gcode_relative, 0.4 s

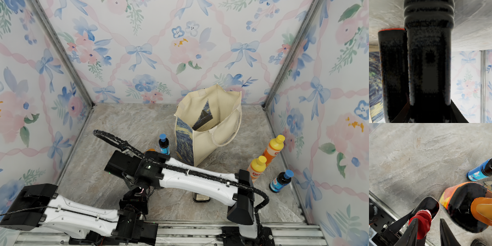R 171 125 229, 45 34 -83, 61 -80 0, 27. L 146 136 111, 92 -1 -38, 2 100 2, 39. Camera -112 -52 856, 64 1 -77, 1 -100 0

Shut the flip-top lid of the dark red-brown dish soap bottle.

T1 G91 G1 X3.1 Y-1.0 Z-13.4 A-0.1 B0.1 C0.0 S26.4
T2 G91 G1 X0.0 Y0.0 Z0.0 A0.0 B0.0 C0.0 S0.0
